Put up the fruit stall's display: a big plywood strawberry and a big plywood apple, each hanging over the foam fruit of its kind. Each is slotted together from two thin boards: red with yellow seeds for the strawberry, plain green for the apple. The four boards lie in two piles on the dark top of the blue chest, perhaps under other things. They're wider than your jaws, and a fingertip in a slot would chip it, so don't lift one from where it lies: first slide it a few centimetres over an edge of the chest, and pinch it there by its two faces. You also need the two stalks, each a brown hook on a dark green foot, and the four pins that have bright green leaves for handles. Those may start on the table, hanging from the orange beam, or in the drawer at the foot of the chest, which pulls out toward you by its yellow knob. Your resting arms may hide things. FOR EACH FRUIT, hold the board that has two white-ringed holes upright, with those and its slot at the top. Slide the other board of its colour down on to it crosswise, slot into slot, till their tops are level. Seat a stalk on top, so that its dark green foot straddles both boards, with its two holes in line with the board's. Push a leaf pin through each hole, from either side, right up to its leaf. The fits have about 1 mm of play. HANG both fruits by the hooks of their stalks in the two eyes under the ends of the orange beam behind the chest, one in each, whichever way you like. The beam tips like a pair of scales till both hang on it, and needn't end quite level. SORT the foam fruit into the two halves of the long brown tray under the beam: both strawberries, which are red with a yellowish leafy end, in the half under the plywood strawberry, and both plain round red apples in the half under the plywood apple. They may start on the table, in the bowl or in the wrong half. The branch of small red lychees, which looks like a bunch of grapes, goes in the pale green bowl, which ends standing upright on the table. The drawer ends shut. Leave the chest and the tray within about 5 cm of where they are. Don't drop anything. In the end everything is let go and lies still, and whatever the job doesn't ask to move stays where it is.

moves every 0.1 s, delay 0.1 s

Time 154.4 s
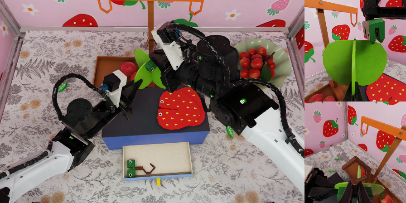C565 R501629342431533565567496574010 L492653338569497572572501431003

R497476514511503513491
R498476513511503513491
R499478513511504513491
R499479511510503512491
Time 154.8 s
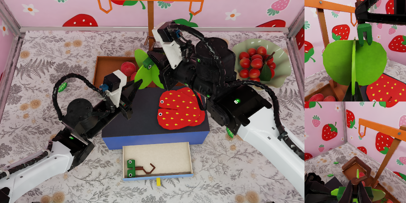C565 R500630345431528566569498573010 L492653338569497572572500431003

R499478509509503510491
R500478508509503509491
R501478506508503508491
R501478506508502508491
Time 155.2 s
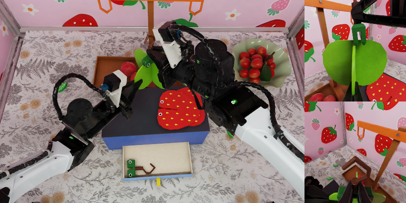C565 R499630346431525567569499572010 L492653338569498572572500431003

R501478505508502507491
R501478505508502507491
R501479504508502507491
R501480504507501506491
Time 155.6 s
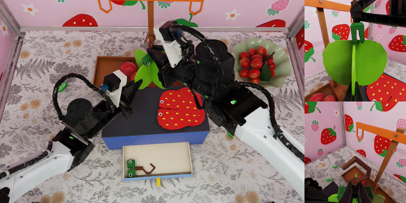C565 R499629347431523569570499571010 L492653338569498572572500431003

R500482502506501505491
R500484501505500504491
R500488500504500503491
R500492499
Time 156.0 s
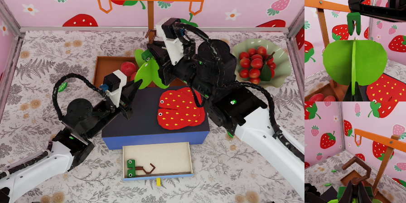C565 R500626348431517570571499570010 L492653338569497572572500431003

R500495499
R500498498
hold
hold
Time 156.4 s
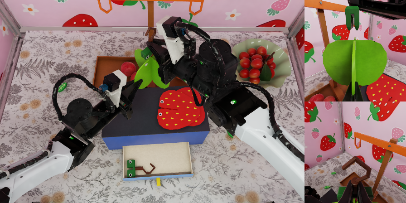C565 R500625348431516570571498570010 L492653338569497572572501431003

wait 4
R501502499
R500506499500499501491
R500507499
R499508499501498501491
R498506499502497502491
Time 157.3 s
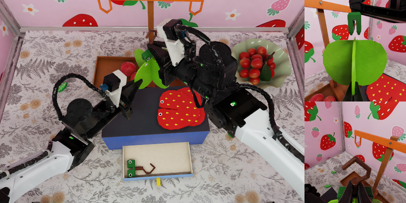C565 R500627347431516570571499570010 L492653338569497572572501431003

R499503499503497502491
R499499499503498502491
R499495499502498502491
R499494499502499502491
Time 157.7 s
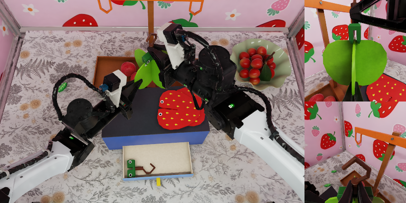C565 R500629347430515570570499571010 L492653338569497572572501431003

R499495499
R499496500
R499498500
hold
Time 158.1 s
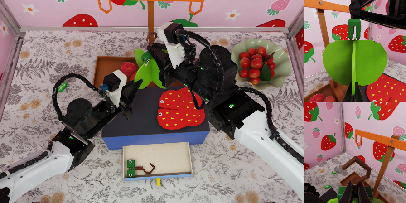C565 R500628347429514570570499571010 L492653338569497572572501431003

hold
hold
R501502500
R501502500
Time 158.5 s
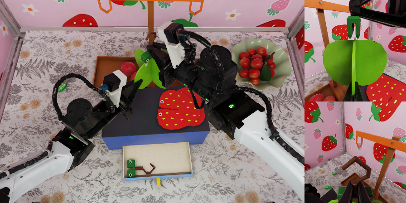C565 R499627347429513569570499572010 L492653338569497572572501431003

hold
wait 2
R500503500
R501506500
R501506500
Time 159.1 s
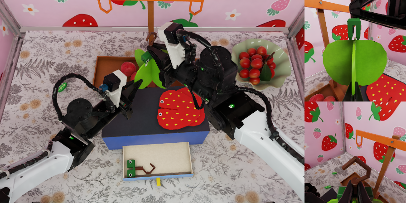C565 R500629347429514569570499572010 L492653338569497572572501431003

R501506500
R501504500
R501503500
R501505500
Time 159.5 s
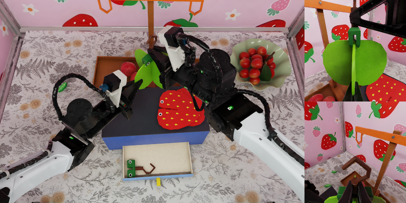C565 R500631347429514569570499571010 L492653338570497572572501430003

R501506500
R500506499
R500506499
R500507500
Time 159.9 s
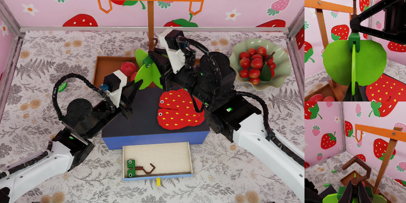C565 R500633347429514569570499571010 L493653338570497572572501430003

R500506500
R500504500
R500503500
R500503500
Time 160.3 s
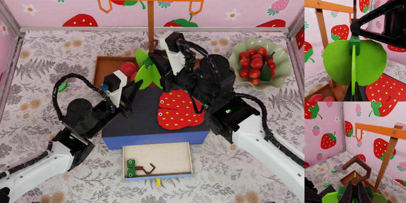C565 R500634347429513570570499571010 L493653338570497571572501430003

R500503500
R500503500
R500503500
R500502500
R500502500
R500502500
R500502500
R500503500
R500502500
R500502500
R500502500
R500502500
R500502500
R499502500
R500502500
R500502500
R500502500
R500502500
R500502500
R500502500
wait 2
R500501500500500500514
R500500500500500500511
R500500500500500500509
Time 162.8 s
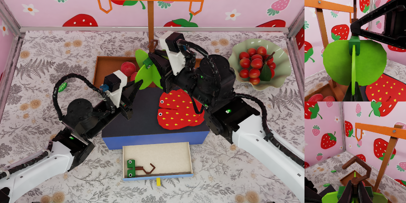C565 R500635347429513569570499572016 L492653338569497572572500431003

R500497500 L502500498
R510493490 L502500498
R520489480 L502500498
R529487473 L502500498
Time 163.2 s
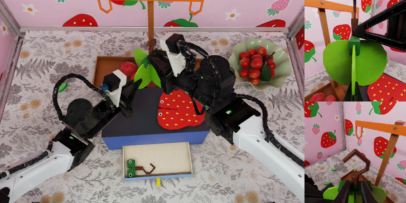C565 R502636345429515569570499572021 L492653338568497573573500432003

R532482470502501501500 L502500498
R534491474499503498523 L502500498
R536503478495505495523
R534512484493507494513
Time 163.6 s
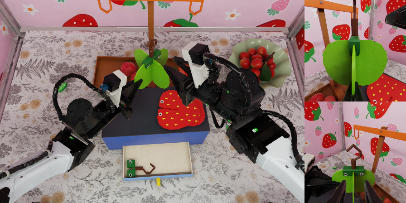C565 R515630335432514572572499569043 L492653338569497572572500431003

R535520486490508492500
R536523486489509491500
R540524487489510491500
R530519491492508492500
